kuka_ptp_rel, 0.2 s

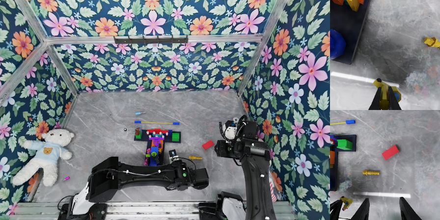R joints -13 54 53 -64 -17 -6, 218 -306 178, 45 19 -87, -1 -98 -21, 44. L joints -81 126 101 -62 -26 -93, 146 -114 64, 44 2 -90, 21 -97 8, 10. Camera -119 -67 883, 62 1 -78, 0 -100 -1

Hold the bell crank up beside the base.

R: GRIP(44.0)
L: PTP_REL {A1 0.02, A2 1.65, A3 0.84, A4 -0.13, A5 0.01, A6 -2.13}
L: GRIP(0.1)
